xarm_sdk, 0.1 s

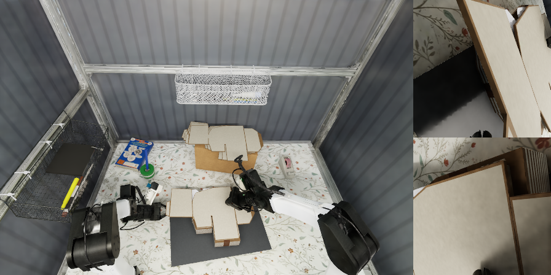R 329 -10 78, 25 58 -78, -11 -78 -61, 0. L 287 234 59, 31 -81 -49, -30 -58 76, 0. Camera -84 62 902, 69 3 -72, 4 -100 0
right.set_servo_cartesian([329.3, -10.4, 78.1, -141.7, -7.7, -14.0])
right.set_gripper_position(0)
left.set_servo_cartesian([287.0, 234.4, 59.2, 123.1, -25.1, 5.5])
left.set_gripper_position(0)

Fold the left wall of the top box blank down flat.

right.set_servo_cartesian([325.0, -13.7, 71.5, -143.0, -6.7, -13.9])
left.set_servo_cartesian([294.8, 226.8, 100.4, 125.8, -25.2, 6.6])
